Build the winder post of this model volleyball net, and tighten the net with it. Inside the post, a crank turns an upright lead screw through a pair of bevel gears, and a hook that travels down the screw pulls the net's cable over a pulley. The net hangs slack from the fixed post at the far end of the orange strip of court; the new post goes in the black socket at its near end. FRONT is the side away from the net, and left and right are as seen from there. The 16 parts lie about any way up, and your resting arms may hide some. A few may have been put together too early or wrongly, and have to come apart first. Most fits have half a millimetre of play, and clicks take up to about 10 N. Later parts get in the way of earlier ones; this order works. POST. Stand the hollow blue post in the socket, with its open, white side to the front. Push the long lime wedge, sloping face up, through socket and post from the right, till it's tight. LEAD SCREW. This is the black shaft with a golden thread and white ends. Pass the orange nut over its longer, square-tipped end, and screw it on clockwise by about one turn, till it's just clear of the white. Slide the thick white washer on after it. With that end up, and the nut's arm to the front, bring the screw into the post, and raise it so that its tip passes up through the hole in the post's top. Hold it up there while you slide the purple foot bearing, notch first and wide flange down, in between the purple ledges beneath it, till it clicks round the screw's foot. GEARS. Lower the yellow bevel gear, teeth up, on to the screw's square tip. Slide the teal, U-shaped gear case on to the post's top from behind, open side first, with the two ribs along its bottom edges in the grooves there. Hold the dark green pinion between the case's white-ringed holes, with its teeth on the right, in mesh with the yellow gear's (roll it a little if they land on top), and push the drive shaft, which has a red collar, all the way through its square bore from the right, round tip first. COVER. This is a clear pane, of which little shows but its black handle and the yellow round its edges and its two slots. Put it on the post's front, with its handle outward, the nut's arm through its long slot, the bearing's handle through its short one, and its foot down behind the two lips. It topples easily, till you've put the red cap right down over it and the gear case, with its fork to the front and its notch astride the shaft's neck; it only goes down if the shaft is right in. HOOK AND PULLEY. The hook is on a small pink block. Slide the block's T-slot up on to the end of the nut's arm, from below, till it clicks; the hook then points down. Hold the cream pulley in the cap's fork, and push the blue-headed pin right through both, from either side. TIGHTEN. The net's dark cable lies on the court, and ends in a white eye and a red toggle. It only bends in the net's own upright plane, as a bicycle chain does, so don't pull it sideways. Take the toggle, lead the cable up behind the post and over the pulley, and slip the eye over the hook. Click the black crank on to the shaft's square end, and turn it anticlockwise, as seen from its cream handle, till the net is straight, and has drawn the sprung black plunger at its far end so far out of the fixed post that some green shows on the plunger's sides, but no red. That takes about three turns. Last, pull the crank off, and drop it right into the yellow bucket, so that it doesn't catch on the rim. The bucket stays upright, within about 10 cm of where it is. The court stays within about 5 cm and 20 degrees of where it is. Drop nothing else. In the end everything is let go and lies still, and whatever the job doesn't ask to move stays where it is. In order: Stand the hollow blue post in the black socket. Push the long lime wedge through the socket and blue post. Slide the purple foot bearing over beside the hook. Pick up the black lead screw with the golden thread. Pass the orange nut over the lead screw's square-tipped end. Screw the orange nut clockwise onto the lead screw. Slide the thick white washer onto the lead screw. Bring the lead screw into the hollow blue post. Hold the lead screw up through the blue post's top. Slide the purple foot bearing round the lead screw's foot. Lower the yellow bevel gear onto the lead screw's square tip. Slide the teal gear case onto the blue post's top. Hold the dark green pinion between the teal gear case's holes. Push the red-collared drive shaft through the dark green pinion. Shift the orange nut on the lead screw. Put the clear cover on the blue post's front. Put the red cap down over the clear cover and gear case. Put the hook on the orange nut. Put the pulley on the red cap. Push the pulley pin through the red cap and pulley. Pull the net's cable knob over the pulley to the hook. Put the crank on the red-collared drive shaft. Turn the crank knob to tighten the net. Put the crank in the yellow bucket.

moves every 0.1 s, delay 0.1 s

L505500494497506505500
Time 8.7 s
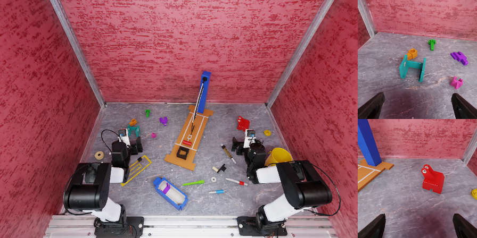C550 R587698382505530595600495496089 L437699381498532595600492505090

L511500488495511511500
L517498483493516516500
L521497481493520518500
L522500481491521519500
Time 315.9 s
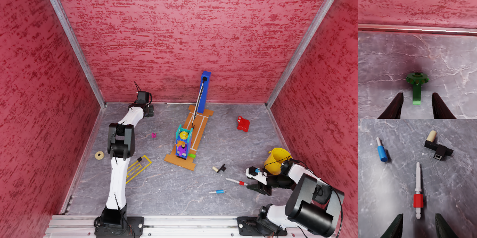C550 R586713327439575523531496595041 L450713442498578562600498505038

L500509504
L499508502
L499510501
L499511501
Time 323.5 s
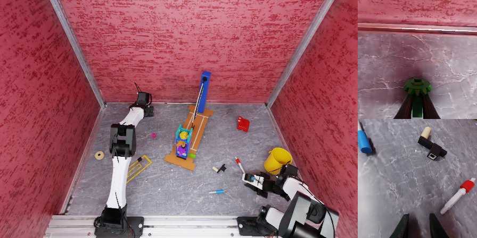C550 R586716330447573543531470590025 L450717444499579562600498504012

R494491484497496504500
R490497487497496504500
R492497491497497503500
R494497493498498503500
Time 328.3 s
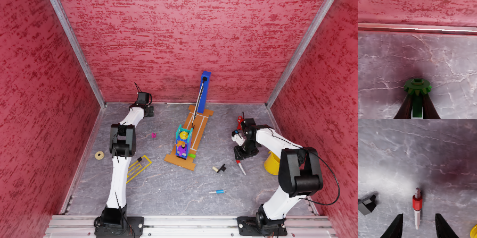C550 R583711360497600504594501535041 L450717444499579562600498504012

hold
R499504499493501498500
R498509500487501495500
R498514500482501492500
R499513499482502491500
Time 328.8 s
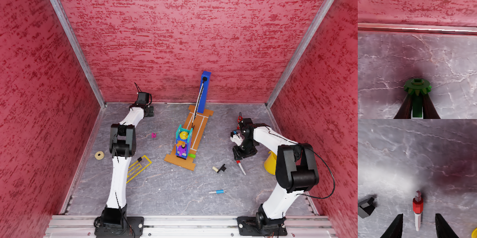C550 R582714361500600497594501534041 L450717444499579562600498504012

R501508495485502492500
R503504492489502495500
R504502492493501497500
R504502493495501498500
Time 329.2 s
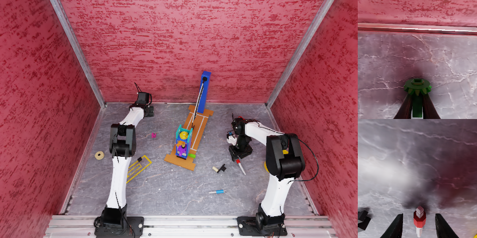C550 R581719361506599485594499534041 L450717444499579562600498504012

R503504494496501498500
R503506494497501499500
R503508494497501499500
R502507495
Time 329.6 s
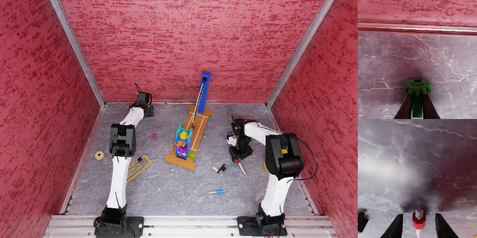C550 R582720360507598483594499533041 L450717444499579562600498504012

R502505497
R502503498
R502502497
R502502497
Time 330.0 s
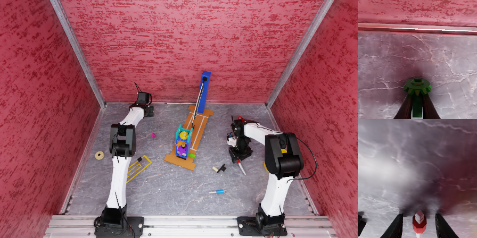C550 R582721360507598482594499533041 L450717444499579562600498504012

R502501497
R502501498
R501500498
R501499498
R500499498
R500499498
R500499498
R500499498
hold
R500499499500500500460
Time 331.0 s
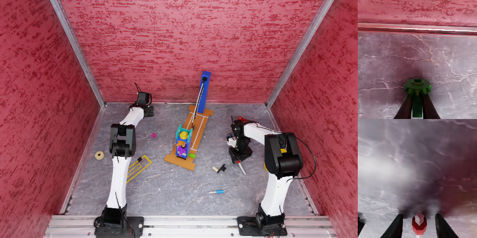C550 R582721359508598481594499533041 L450717444499579562600498504012

R500499499500500500460
R500499500500500500481
R500500500500500500485
R500500500500500500485
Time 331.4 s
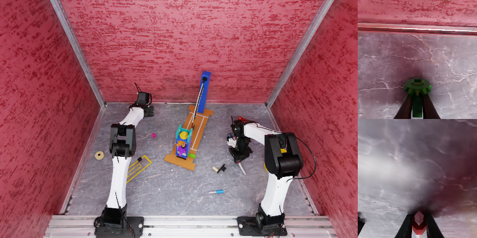C550 R582721359508598481594499533016 L450717444499579562600498504012

R500500500500500500485
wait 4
R500491500
R500482500
R499476501500507500490
R497471506502514500490
R492475509503521501490
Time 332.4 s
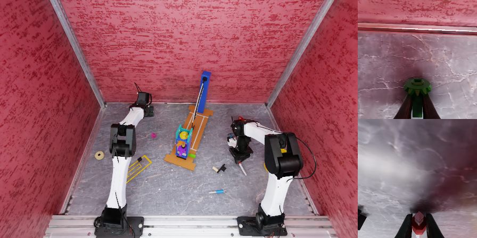C550 R582719358508597478595499530016 L450717444499579562600498504012

R488481509503525501490
R485486509503527502490
R484489510503529502490
R483492512503530502490
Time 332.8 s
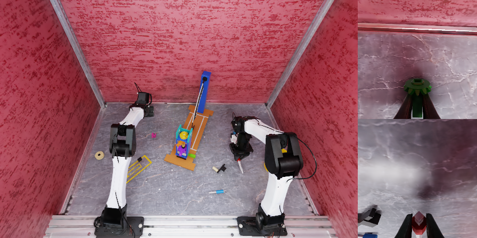C550 R581715359505597478600497508016 L450717444499579562600498504012

R483494513502530502490
R482495513501530502490
R481497513501529503490
R480498512501529503490
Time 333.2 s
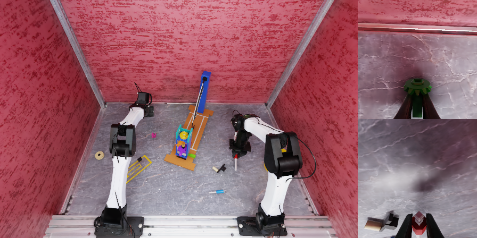C550 R577714362499598479598497480016 L450717444499579562600498504012

R480498513501530503490
R480498515501530502490
R480498517502530502490
R480498518502530502490
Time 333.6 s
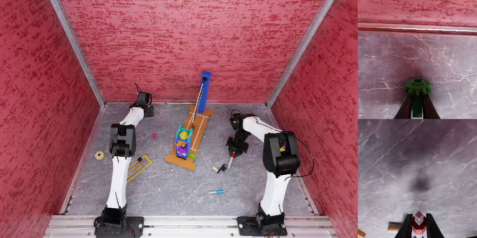C550 R573714364493598479588496453016 L450717444499579562600498504012

R480498519503530502490
R480498521504530503490
R480498521504529503490
R480498521504529503490
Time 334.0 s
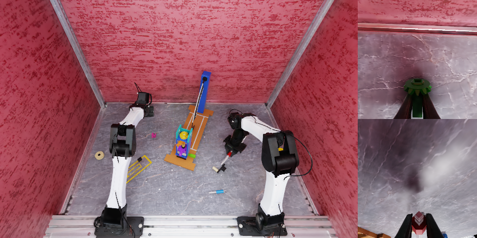C550 R569714366488597481569495428016 L450717444499579562600498504012

R480498522504529502490
R480498523505530502490
R480498523505530502490
R480497523505530502490
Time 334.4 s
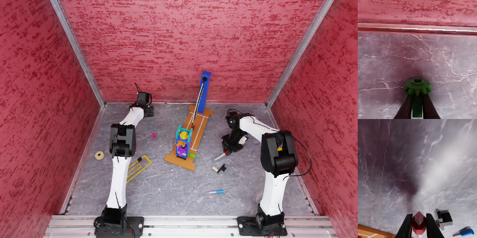C550 R565714368484598485549495413016 L450717444499579562600498504012

R481497523504530503490
R481497522504530503490
R481497523504530503490
R481502522504528503490
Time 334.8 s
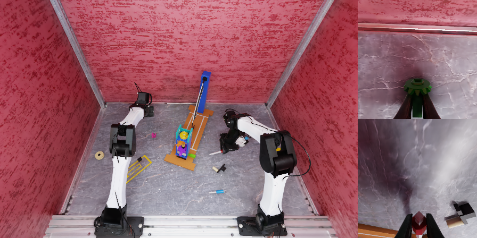C550 R561714371481598491523495403017 L450717444499579562600498504013

R482506521505525503490
R485508519504520502490
R490511514503514502490
R493511511503508502490
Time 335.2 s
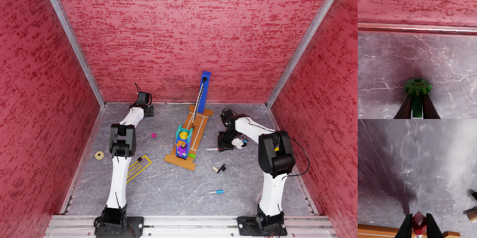C550 R558715374480598497500496400016 L450717444499579562600498504013

R495511509503504502490
R495511509503502501490
R495511509503501501490
R495511508503500501490
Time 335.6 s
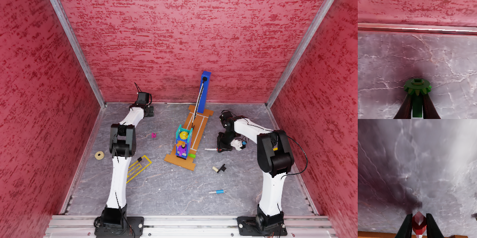C550 R557718375479598497494496400016 L450717444499579562600498504013

R496508507503500501490
R495505508504499501490
R495503508504499501490
R495502507503499501490
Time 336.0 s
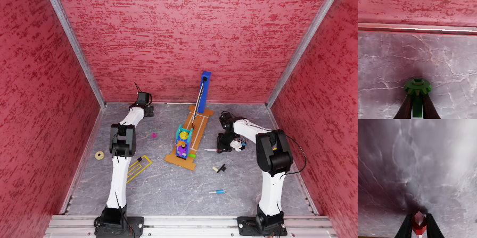C550 R557720375479598498494496400017 L450717444499579562600498504013

R496502506503499501490
R496502506503499501490
R497502505
R497502504
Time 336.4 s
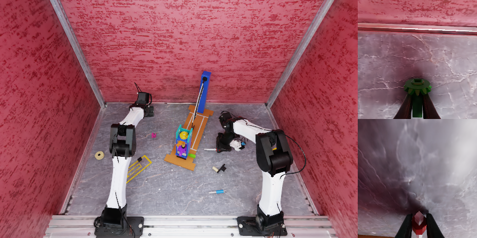C550 R557720376479598499494498400017 L450717444499579562600498504013

R499501502
hold
hold
R500500500500500500514
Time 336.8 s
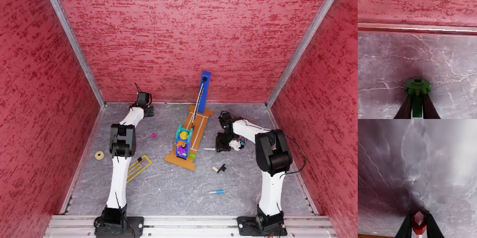C550 R556721377479598501495499400017 L450717444499579562600498504013

R500500499500500500512
R500499500500500500510
hold
hold
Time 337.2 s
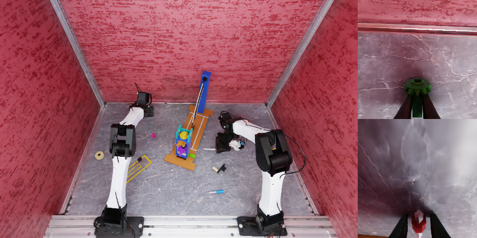C550 R556721377479598501495499400027 L450717444499579562600498504013

hold
R502494500
R504488500
R506479500
R507470500
R505471502
R505476502
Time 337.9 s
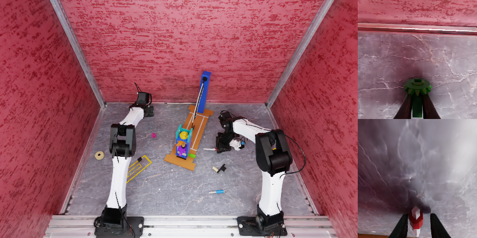C550 R556719376479598498495497400027 L450717444499579562600498504013

R504480501
R504482502
R503482503
R503482503503500501500
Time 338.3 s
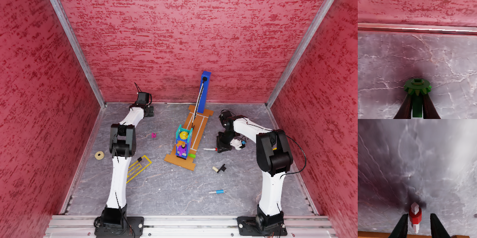C550 R557718376479598497495496400027 L450717444499579562600498504013

R502484504503501501500
R501489503
R500496501
hold
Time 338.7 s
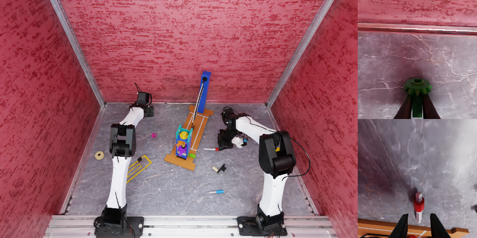C550 R558713377479598501494499400027 L450717444499579562600498504013

R500502499
R500502500
R500502500
R500502500
R500502500
R500502501
R500502500
R500502500
R500502500
R499502500504493500514
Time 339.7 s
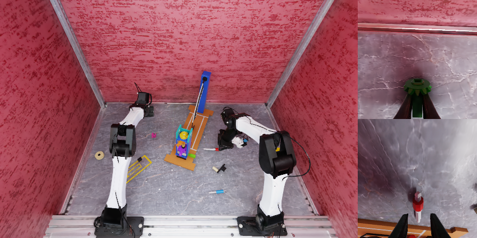C550 R558713377479598500494499400027 L450717444499579562600498504013

R499501500509487499514
R499500500513481499508
R500496501517478498500
R500493506520477498500
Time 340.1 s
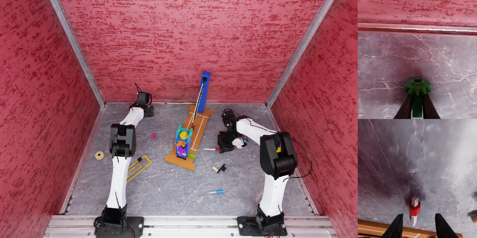C550 R558715375478597503506505400041 L450717444499579562600498504013

R501493508521476498500
R501494510521476497500
R502495510521476497500
R502494510521475497500
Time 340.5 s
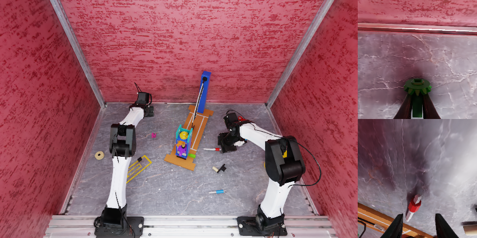C550 R559714375477596512525518405041 L450717444499579562600498504013

R501494510522475497500
R500493511522475497500
R500492511522475497500
R500492511522475498500
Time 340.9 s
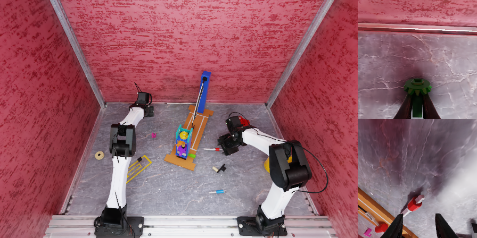C550 R559714374475594521546531417041 L450717444499579562600498504013

R499491511523475498500
R498491510523475499500
R497490510523475499500
R497489511523474499500
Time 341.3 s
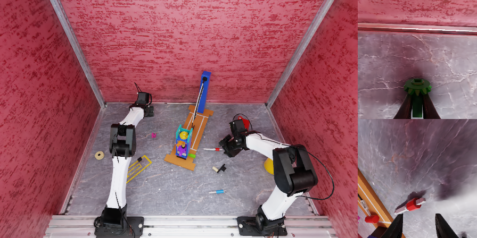C550 R561714374471591530563542434041 L450717444499579562600498504013

R496488511523474499500
R496488511523474499500
R496488510524474499500
R495488509524474499500
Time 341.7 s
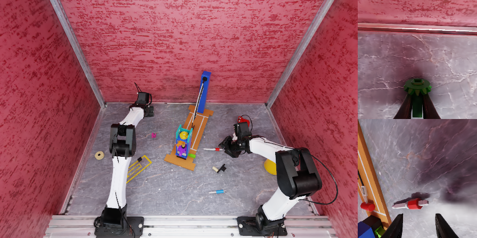C550 R562713375463585537576550459041 L450717444499579562600498504013

R495488508524474499500
R494487509524473499500
R495487508524473500500
R495486508524473500500
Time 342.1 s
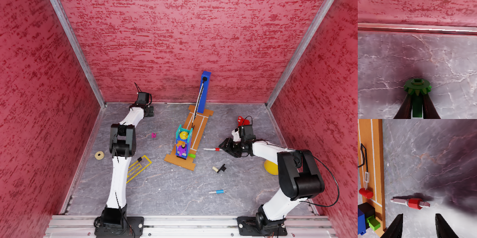C550 R562713375456581540582554482041 L450717444499579562600498504013

R494488506524473500500
R493488505524473499500
R493489504524473499500
R494491503523473499500
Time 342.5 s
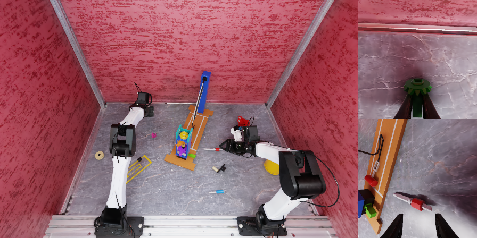C550 R562711376447574542583554510041 L450717444499579562600498504013

R495493502523473499500
R494496501522473499500
R494498500521473499500
R494498500520472500500
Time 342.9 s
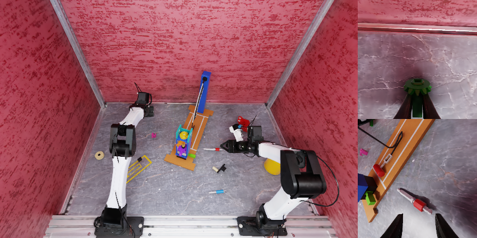C550 R563709376439567542579549537041 L450717444499579562600498504013

R494496501521472500500
R494494502521473500500
R493494500521473500500
R494497498520473500500
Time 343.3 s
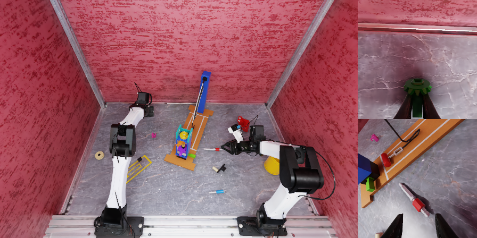C550 R563709377431562537568539562041 L450717444499579562600498504013

R494499498519473500500
R495502497518473500500
R495503496517473500500
R495506495516473500500
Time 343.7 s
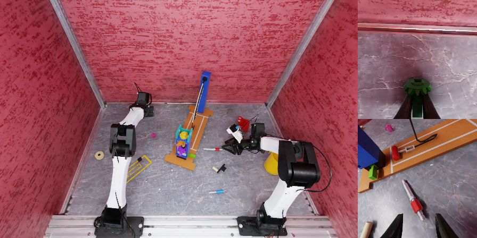C550 R563709378425558531552525581041 L450717444499579562600498504013

R495508494515473500500
R495510493514474500500
R495510492512476500500
R495509491510480501500
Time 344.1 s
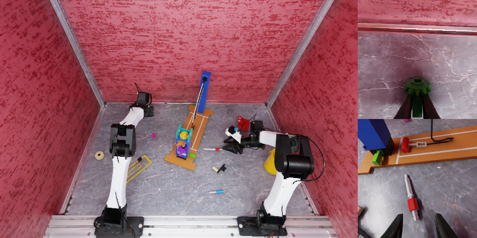C550 R564711379421558520532511594041 L450717444499579562600498504013

R494509491509480501500
R494509491509480502500
R494508492507484502500
R494505491503489503500
